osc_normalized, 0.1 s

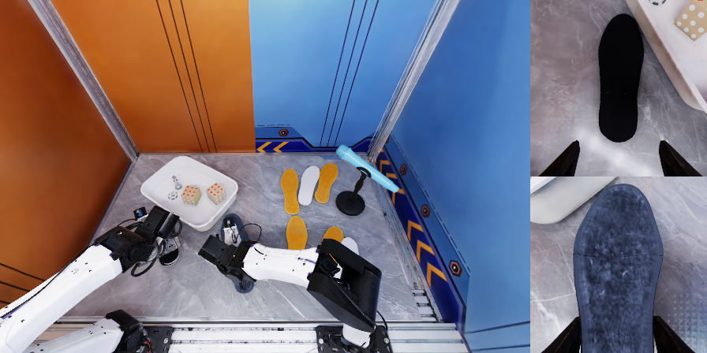R 241 38 57, 56 14 -82, 25 -97 1, 61. L 236 265 118, 44 27 -86, 51 -86 0, 76. Camera -61 -64 788, 65 0 -76, 0 -100 -1

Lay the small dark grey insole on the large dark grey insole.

[-0.005, -0.001, -0.030, -0.007, -0.002, -0.005, 0.56, 0.000, 0.000, 0.000, 0.000, 0.000, 0.000, -0.66]
